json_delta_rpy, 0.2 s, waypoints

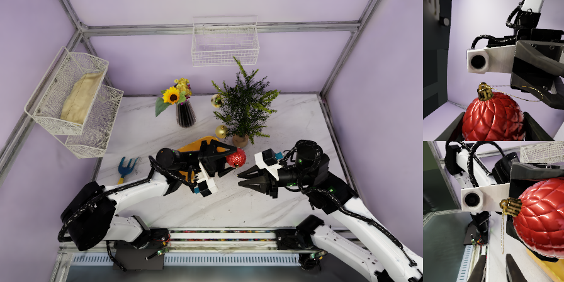R 110 -56 322, -2 99 -16, 99 0 -12, 19. L 162 -35 362, -10 -94 33, -18 -31 -93, 56. Camera -128 16 908, 53 2 -85, 0 -100 -3

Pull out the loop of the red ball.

{"right": {"position": {"x": 1.5, "y": 4.6, "z": 13.3}, "rotation": {"roll": 0.8, "pitch": -1.3, "yaw": -0.7}}, "left": {"position": {"x": 0.2, "y": -0.1, "z": -0.4}, "rotation": {"roll": 0.0, "pitch": -0.1, "yaw": 0.1}, "grip": 0.56}}
